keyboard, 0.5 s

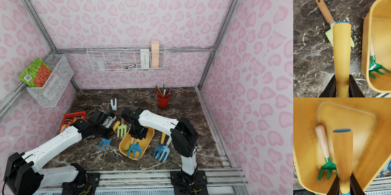R -61 774 353, -5 100 -2, 96 4 -27, 19. L -233 750 374, 28 90 32, 90 -13 -42, 18. Camera 873, -1 75 66, 100 2 0

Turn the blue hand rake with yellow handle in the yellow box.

R> r1 s2 i4 q40 j2 x19 L> x18
